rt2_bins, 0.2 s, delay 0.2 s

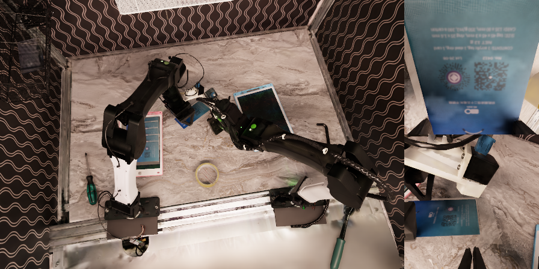R 310 -13 138, 64 37 -67, 53 -85 4, 4. L 317 93 80, -33 -25 -91, -75 -52 41, 75. Camera -25 36 918, 31 -1 -95, -7 -100 -2

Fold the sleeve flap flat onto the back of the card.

0 136 127 123 129 126 128 255 128 128 128 128 128 128 84
